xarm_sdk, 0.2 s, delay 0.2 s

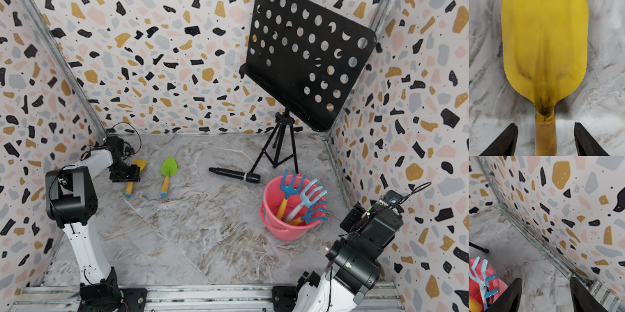R 141 -442 300, 63 -62 -48, -70 -71 0, 50. L 455 362 23, 24 0 -97, 0 -100 0, 57. Camera -134 -67 881, 64 -2 -76, -1 -100 1
right.set_servo_cartesian([141.5, -442.0, 300.0, -179.5, -61.6, -45.0])
right.set_gripper_position(468)
left.set_servo_cartesian([455.1, 362.0, 22.6, 179.9, -13.7, 0.3])
left.set_gripper_position(534)

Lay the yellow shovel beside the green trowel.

right.set_servo_cartesian([141.6, -442.0, 300.1, -179.5, -61.6, -44.9])
right.set_gripper_position(466)
left.set_servo_cartesian([448.7, 361.8, 44.0, 179.9, -13.7, 0.2])
left.set_gripper_position(552)
